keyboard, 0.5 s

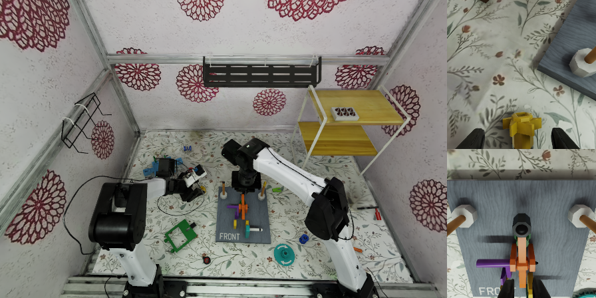R 73 710 390, -1 100 2, 100 2 -5, 19. L -113 784 451, 63 69 36, 47 3 -88, 55. Camera 833, -1 76 65, 100 1 0

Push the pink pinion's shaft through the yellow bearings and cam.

R> x1 L> d8 f10 k1
